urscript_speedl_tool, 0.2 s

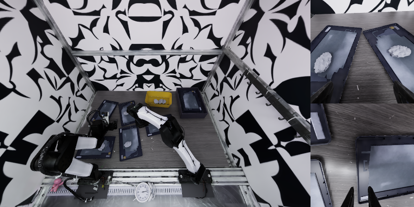R -75 753 376, 16 98 12, 95 -18 24, 23. L -354 749 419, 2 47 88, 100 2 -3, 94. Camera 801, 0 78 62, 100 -1 0

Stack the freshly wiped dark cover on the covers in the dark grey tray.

speedl(in_tool([-0.014, -0.013, 0.062, -0.01, -0.01, 0.00]), a=5) # right
rq_move(197) # right
speedl(in_tool([0.000, 0.000, 0.000, 0.00, 0.00, 0.00]), a=5) # left
rq_move(0) # left
